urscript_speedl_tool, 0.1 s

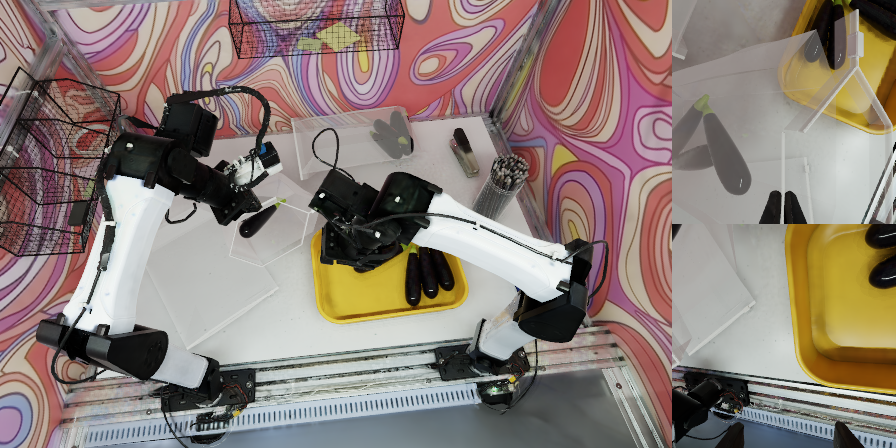R -14 619 285, -35 93 10, 93 36 1, 50. L -168 566 372, 42 87 24, 51 -1 -86, 1. Camera 865, -2 86 50, 100 3 0

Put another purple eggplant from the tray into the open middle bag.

speedl(in_tool([-0.018, 0.124, 0.065, -0.40, 0.17, 0.04]), a=5) # right
rq_move(110) # right
speedl(in_tool([0.000, 0.000, 0.000, 0.00, 0.00, 0.00]), a=5) # left
rq_move(255) # left
